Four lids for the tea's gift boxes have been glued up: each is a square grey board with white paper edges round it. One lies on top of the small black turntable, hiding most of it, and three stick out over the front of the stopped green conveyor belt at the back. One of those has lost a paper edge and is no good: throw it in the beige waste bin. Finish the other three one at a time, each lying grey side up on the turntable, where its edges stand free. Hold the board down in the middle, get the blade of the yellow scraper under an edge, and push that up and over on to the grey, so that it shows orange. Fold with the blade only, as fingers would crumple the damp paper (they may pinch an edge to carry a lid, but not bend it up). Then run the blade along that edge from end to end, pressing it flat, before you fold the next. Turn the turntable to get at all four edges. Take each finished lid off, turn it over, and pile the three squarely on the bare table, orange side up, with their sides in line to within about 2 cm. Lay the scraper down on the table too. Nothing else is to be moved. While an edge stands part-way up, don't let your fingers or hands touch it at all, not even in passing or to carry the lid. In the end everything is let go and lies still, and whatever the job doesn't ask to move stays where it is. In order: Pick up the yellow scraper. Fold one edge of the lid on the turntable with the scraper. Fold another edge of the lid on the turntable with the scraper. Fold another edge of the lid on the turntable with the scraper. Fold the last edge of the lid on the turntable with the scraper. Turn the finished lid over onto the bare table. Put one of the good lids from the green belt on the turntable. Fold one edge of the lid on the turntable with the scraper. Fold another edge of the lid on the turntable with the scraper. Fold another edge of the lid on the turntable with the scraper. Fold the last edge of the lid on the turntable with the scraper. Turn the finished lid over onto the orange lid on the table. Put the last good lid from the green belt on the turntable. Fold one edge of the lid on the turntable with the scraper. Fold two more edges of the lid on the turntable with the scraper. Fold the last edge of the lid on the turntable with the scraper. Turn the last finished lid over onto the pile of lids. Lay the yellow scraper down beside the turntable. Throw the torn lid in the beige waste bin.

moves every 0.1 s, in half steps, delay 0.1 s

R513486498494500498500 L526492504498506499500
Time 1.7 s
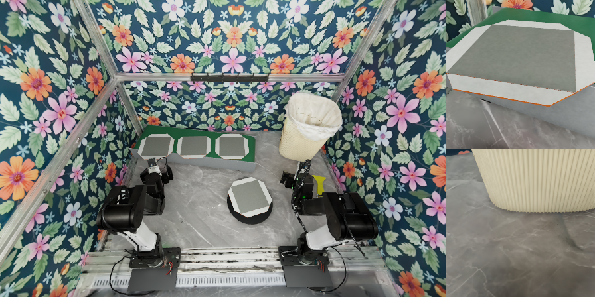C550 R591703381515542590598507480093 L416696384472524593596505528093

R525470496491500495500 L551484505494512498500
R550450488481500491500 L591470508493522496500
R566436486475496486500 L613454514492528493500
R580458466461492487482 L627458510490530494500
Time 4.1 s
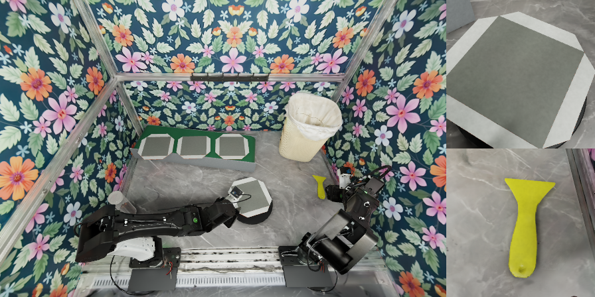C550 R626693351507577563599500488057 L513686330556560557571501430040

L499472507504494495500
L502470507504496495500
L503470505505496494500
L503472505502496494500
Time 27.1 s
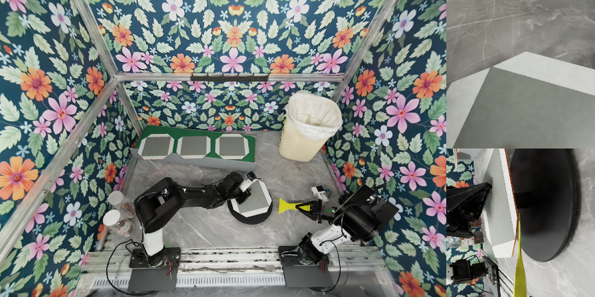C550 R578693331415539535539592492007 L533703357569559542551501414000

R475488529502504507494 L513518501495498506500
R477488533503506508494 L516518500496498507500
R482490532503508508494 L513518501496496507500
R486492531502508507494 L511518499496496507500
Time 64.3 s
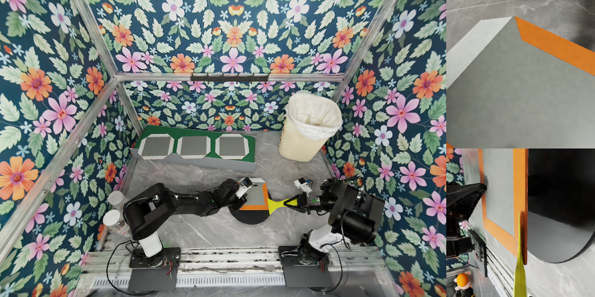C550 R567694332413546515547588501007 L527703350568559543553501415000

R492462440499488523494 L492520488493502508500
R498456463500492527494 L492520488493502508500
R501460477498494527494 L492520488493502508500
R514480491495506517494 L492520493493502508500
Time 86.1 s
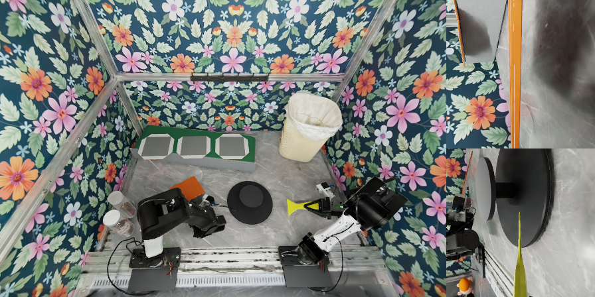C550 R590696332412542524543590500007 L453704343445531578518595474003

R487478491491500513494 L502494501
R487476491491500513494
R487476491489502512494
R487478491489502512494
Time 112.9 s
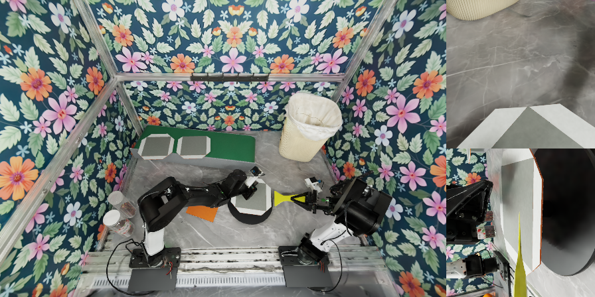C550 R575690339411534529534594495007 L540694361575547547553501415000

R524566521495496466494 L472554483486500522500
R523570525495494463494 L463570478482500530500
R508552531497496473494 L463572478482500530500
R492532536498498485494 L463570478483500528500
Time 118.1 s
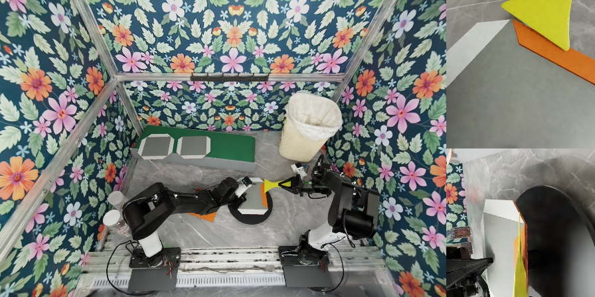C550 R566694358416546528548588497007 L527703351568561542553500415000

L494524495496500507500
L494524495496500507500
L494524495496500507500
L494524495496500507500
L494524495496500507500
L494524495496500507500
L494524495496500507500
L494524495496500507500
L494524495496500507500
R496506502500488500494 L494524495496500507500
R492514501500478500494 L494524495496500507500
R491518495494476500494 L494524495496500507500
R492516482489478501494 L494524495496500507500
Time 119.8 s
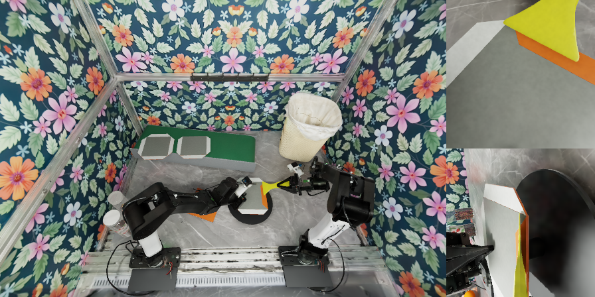C550 R564695355412544514545589498007 L527703351568561542552500415000

R500512412495494493494 L494524495496500507500
R504512410494496492494 L494524495496500507500
R504512410492496493494 L494524495496500507500
R501512411492494493494 L494524495496500507500
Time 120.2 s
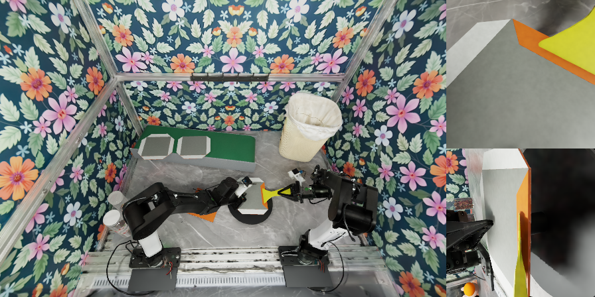C550 R564695345412545515545589498007 L527703351568561542552500415000

R500512409494492495494 L494524495496500507500
R498512405494492495494 L494524495496500507500
R497506404494490498494 L494524495496500507500
R494502401496488499494 L494524495496500507500
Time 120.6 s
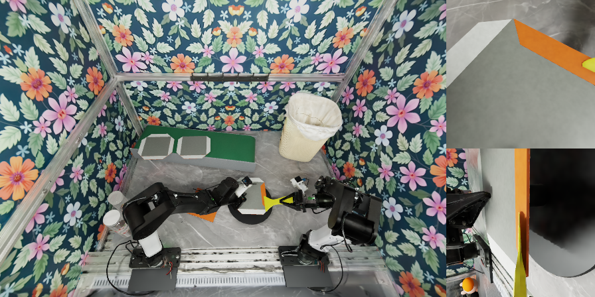C550 R564695335412544516545589499007 L527703351567561542552501415000

R495480418499488507494 L494524495495500506500
R496460435503490518494 L494524495495500506500
R502452459504494522494 L494524495495500506500
R504452474503496524494 L495524493495500506500
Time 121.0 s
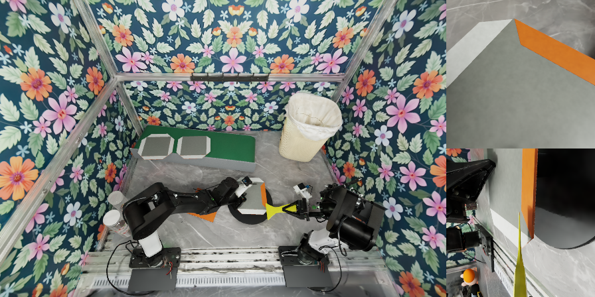C550 R564693327410541515542591501007 L527703351567561542552501415000

R515470489499498513494 L494524500496500505500
R523488499496502505494 L496522507496500505500
R533500505494504500494 L501522514
R537504509493506499494 L504520522
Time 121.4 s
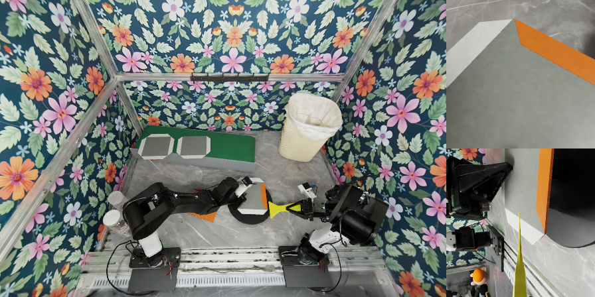C550 R568690328409537519538593502007 L527703352568561542552500415000

R545506515493508499494 L510520525497500503500
R548506518494510498494 L514518523
R547506520494510500494 L518518519499502502500
R544504523494512500494 L521516516
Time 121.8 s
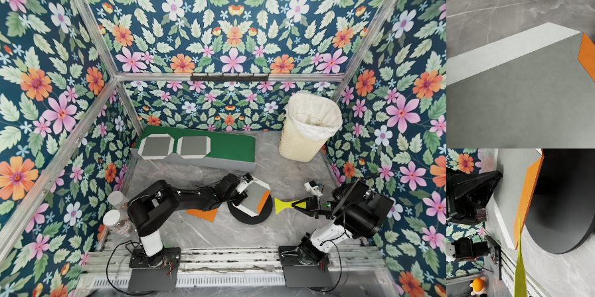C550 R575691332410538523539592499007 L528703355567561543553501415000

R527500524495510503494 L524516513500502500500
R514496526495510506494 L528516511
R495490524496508510494 L530516508
R485488527497506513494 L533516505
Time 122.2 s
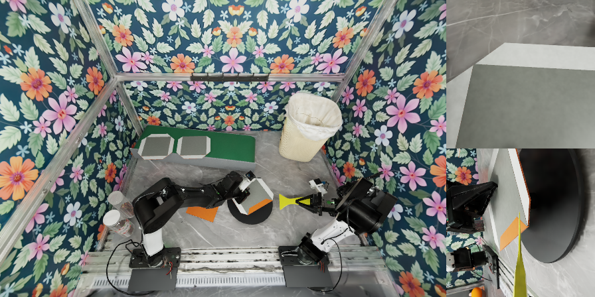C550 R580691337412538528539592497007 L532703358567560543553501415000

R479488518496502510494 L530518502
R481490513498500509494 L526518501
R491492508498502506494 L517518502
R495494503 L510518501
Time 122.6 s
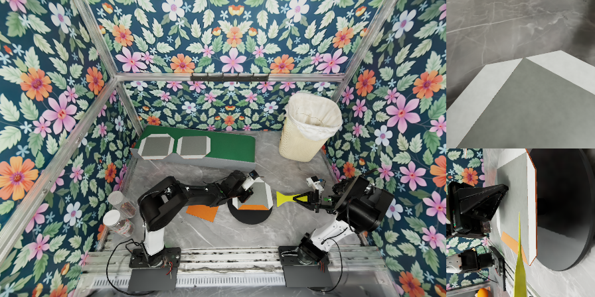C550 R577690339410536526536593497007 L536703359568560542552501414000

R499496502 L504518501
R499496502 L504518501
R499496502 L504518501
R499496502 L504518501
R497496500 L504518501
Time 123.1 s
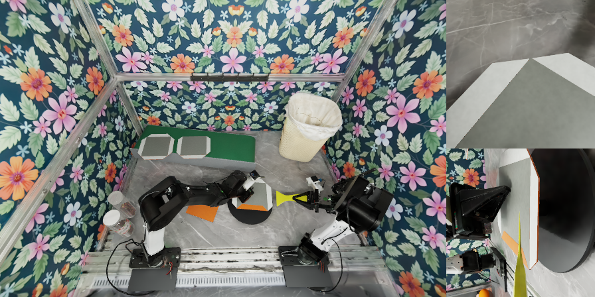C550 R577690339410535527536593497007 L536703359568560542552501414000

R498496499 L504518501
L504518501
L504518501
L504518501
L504518501
L504518501
R507524504496496489494 L504520498
R516552512496494475494 L501520496496496505500
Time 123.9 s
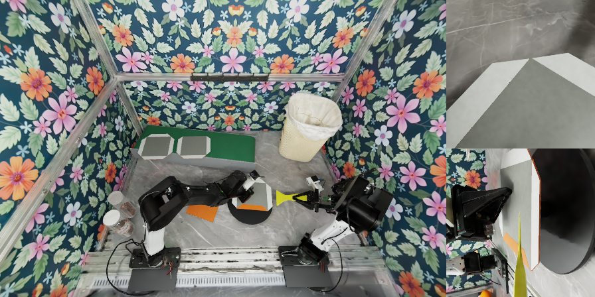C550 R577690339410535527535594496007 L536703359568560542552501414000

R517568520496492468494 L500522494495496506500
R517574526498490463494 L497524492495496509500
R502554531498494475494 L497524492496498507500
R489534533502496486494 L497524492495498506500
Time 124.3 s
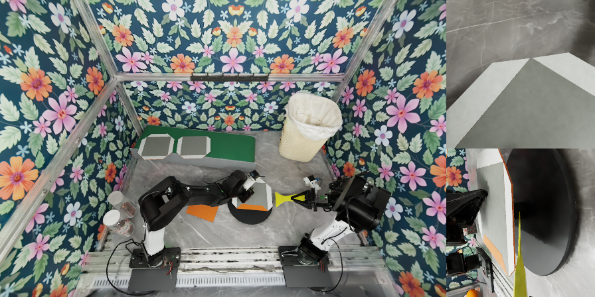C550 R577697342414545522545589495007 L536703359567561542552501415000

R481512528503496497494 L497524492495498506500
R476498521505498504494 L497524492495498506500
R478482510505500510494 L497524492495498506500
R483472501507500514494 L497524492495498506500
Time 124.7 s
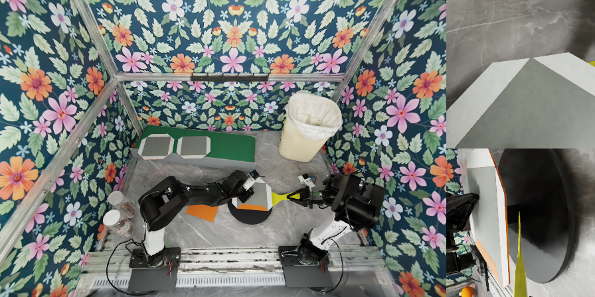C550 R573697344413545519545589495007 L536703359567561542552501415000

R486470498507502517494 L497524492495498506500
R484468497507502517494 L497524492495498506500
R486476507507502514494 L497524492495498506500
R487484515505504510494 L497524492495498506500
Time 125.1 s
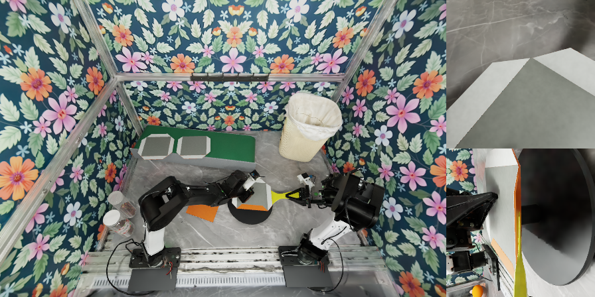C550 R571694344410538520538592496007 L536703359567561542552501415000

R483494525505504507494 L497524492495498506500
R482502532505504504494 L497524492495498506500
R484508536506504500494 L497524492495498506500
R487514539508502497494 L497524492495498506500
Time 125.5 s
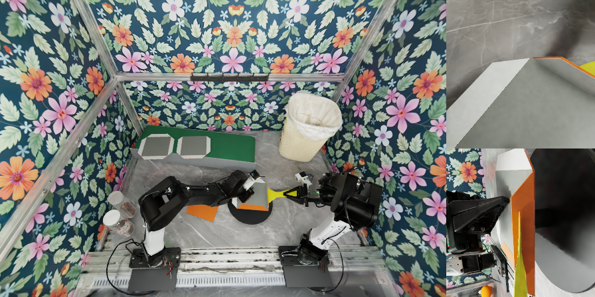C550 R568693346409536520535593494007 L536703359567561542552501415000

R490516536508502494494 L497524492495498506500
R492516530508500494494 L497524492496498505500
R496508520507500495494 L497524492496498505500
R499502513507502498494 L497524492496498505500
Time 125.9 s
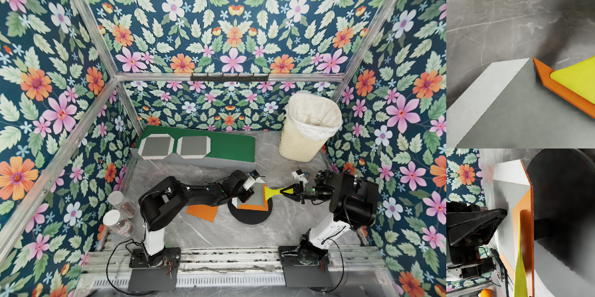C550 R566695349409537519536593494007 L536703359567561542552501415000

R503498527508504494494 L497524492496498505500
R507496543508504488494 L497524492496498505500
R507490565513504482494 L497524492496498505500
R511486581518504476494 L497524492496498505500
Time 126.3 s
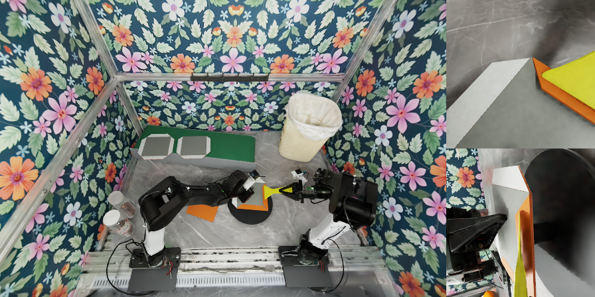C550 R565694352410538520537592491007 L536703359567561542552501415000

R510488570520502475494 L505504497501498498500
R509494553520500477494 L511484502505498491500
R509502524515500483494 L522456508510498482500
R507508504513498488494 L533428513517498472500
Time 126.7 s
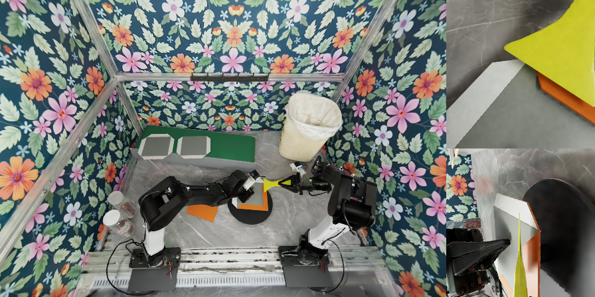C550 R565693359412543521543590495007 L536703359567561542552501415000

R507506501512498489494 L542402521522498463500
R507506501512498489494 L551376526528498453500
R507506504512498489494 L559356530532498448500
R507506504512498489494 L566336534536500441500
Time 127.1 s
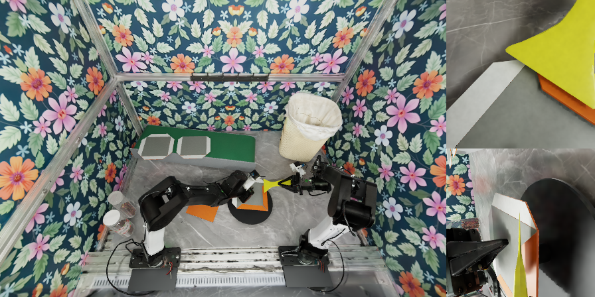C550 R565693358412544521543590495007 L536702359568560542553500415000

R506506505514498491494 L552342522535500445500
R508506507514500491494 L537354509532500448500
R508504507512500492494 L515368489528500456500
R506502508508500494494 L498370475526500459500
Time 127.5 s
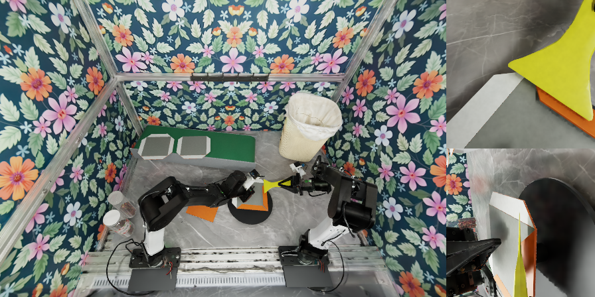C550 R566693358414545522546589498007 L535702358569558543553500415000

R505502507505500497494 L497368476526500459500
R502502504 L502372483526498459500
L513396501523498464500
L522416514521498467500
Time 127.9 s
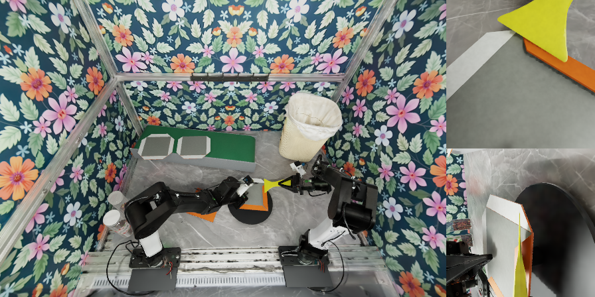C550 R566693359414546523547588500007 L527702350569559542552500415000

L531422525519498469500
L534430528519500472500
L528444522514500478500
L524458515512500484500
L512480508504500493500
L502500501499500502500
L496514499498500506500
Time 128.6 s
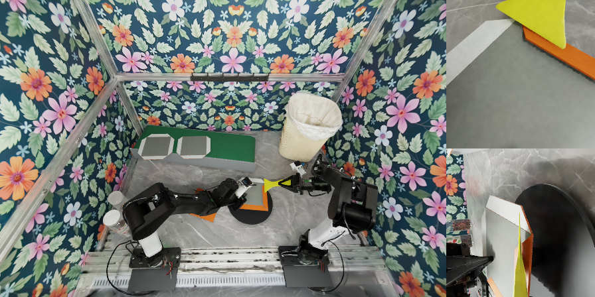C550 R566693359414546523547588500007 L527703350568560542552500415000

L491524495495500509500
L491524495495500509500
L491524495495500509500
L491524495495500509500
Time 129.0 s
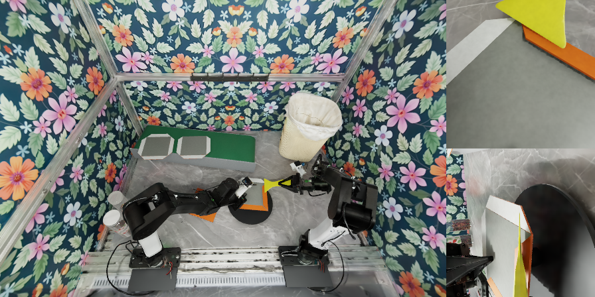C550 R566693359414546523547588500007 L527703350568560542552500415000

L491524495496500507500
L491524495496500507500
L491524495496500507500
L491524495496500507500
L491524495496500507500
L491524495496500507500
L491524495496500507500
L491524495496500507500
L491524495496500507500
L491524495496500507500
R500510497 L491524495496500507500
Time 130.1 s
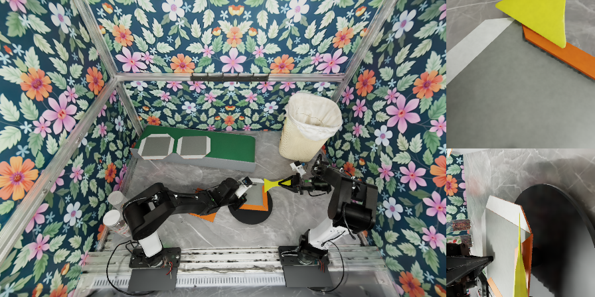C550 R566693359414546523547588500007 L527703350568561542552501415000

R501520493498502499494 L491524495496500507500
R497520473492502501494 L491524495495500506500
R494516458484500500494 L491524495495500506500
R498514445483498495494 L491524495495500506500
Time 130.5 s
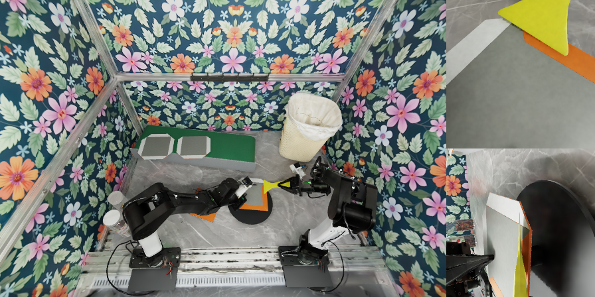C550 R565695357413544523545589498007 L527703350568560542552501415000

R497510436484496494494 L491524495496500507500
R498510429488496492494 L491524495496500507500
R496510425492494493494 L491524495495500506500
R496510422492494493494 L491524495495500506500
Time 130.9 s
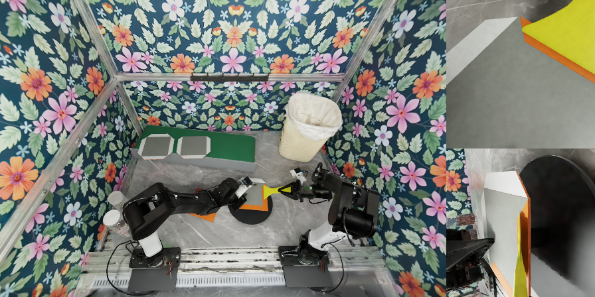C550 R564695348413544522544589495007 L527703350568560542552501415000

R496510419492494493494 L491524495495500506500
R494510415492492493494 L491524495496500507500
R493510414492492493494 L491524495496500507500
R491510413492490493494 L491524495495500506500
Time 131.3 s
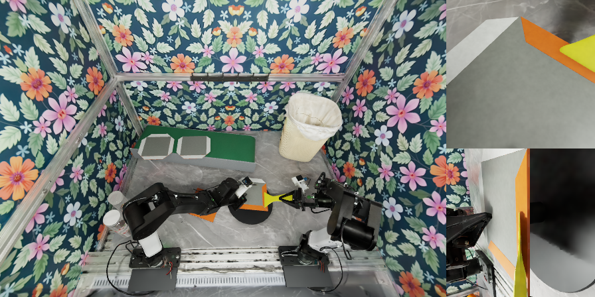C550 R564695340413544523544589495007 L527703350568560542552501415000

R490510411492488493494 L491524495495500506500
R488504410494486498494 L491524495495500506500
R487498409496484499494 L491524495495500506500
R491478425501484508494 L491524495495500506500
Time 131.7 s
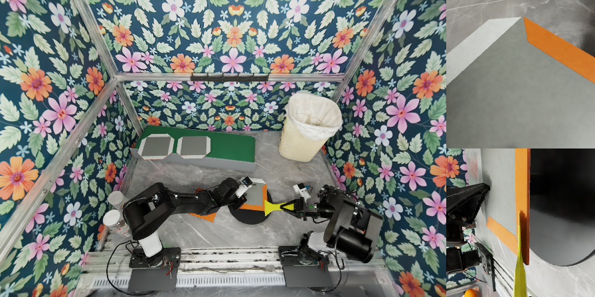C550 R563695328413544524544590495007 L527703351568560542552501415000

R493458441505486515494 L491524495495500506500
R500450463506490521494 L491524495495500506500
R504450477504492522494 L491524495496500507500
R514468493501494514494 L492522501495500506500
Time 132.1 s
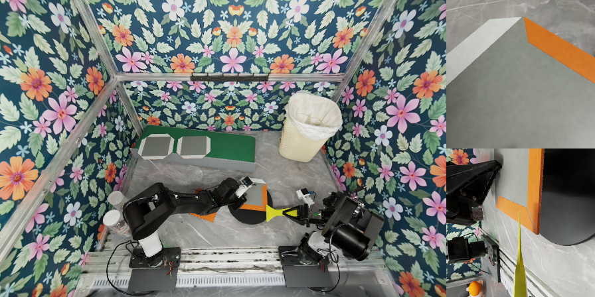C550 R564691323411537525538592499007 L527703351568560542552501415000

R524484505497496503494 L495522506495500506500
R533494513 L498520514496500505500
R542498518493498499494 L501520520
R548500524493500499494 L507518522
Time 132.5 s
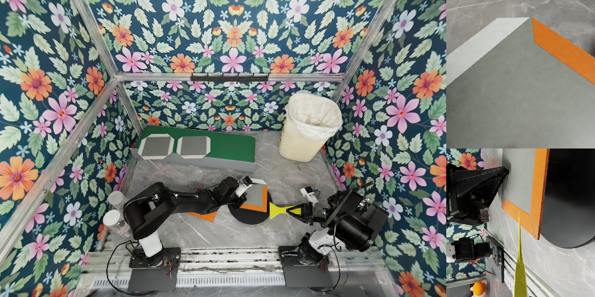C550 R568690326411537526538593499007 L527703352568561541552500415000

R551502526494502498494 L510518522499500502500
R550502528496502499494 L513516519
R546502530494502500494 L517516517
R532498531495504503494 L521516516
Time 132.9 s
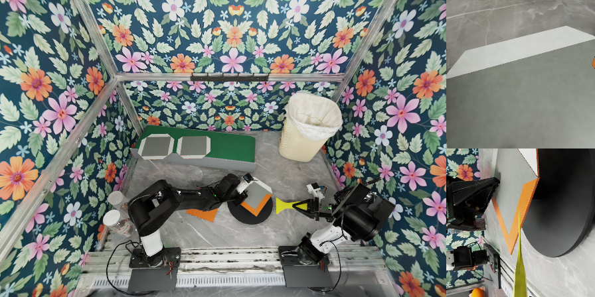C550 R577691332412538529539592497007 L529703356567560543553501415000

R518492531495504506494 L522516514500500500500
R499486528495504509494 L523516510
R486482531497502513494 L524516505
R480484523495498512494 L526516504
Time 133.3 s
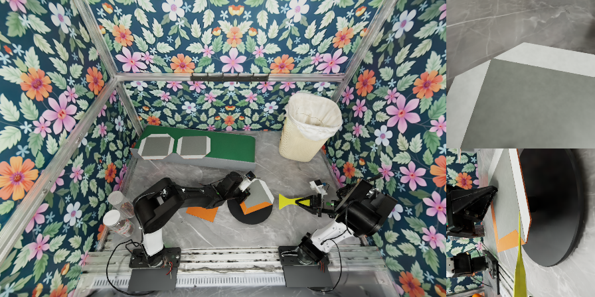C550 R579691336412538530538592497007 L532703358568560542552501415000

R480486517496496510494 L523518504
R489490512496498507494 L516518503
R495492509496500507494 L509518502
R500492506496502505494 L503518503
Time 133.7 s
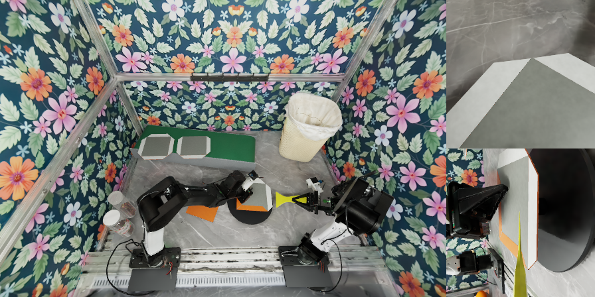C550 R576690338411536528537593498007 L535703358569560542552501414000

R500492506496500505494 L502518501
R499492504496500505494 L503518503
R499492504 L503518503
R499492502496500505494 L503518503
